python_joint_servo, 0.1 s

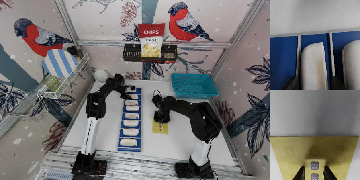R joints 29 108 70 -53 1 36, 291 -147 22, -1 0 -100, -11 -99 1, 27. L joints -13 144 130 -57 37 77, 515 85 59, 10 -64 -76, -99 3 -15, 51. Camera -102 9 802, 68 4 -73, 3 -100 -3
right.servo_j([0.501, 1.884, 1.230, -0.919, 0.014, 0.625])
right.gripper.move(0.027)
left.servo_j([-0.226, 2.522, 2.262, -0.995, 0.649, 1.339])
left.gripper.move(0.051)

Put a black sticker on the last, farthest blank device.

right.servo_j([0.502, 1.890, 1.221, -0.903, 0.016, 0.615])
right.gripper.move(0.026)
left.servo_j([-0.226, 2.527, 2.263, -0.985, 0.648, 1.338])
left.gripper.move(0.052)
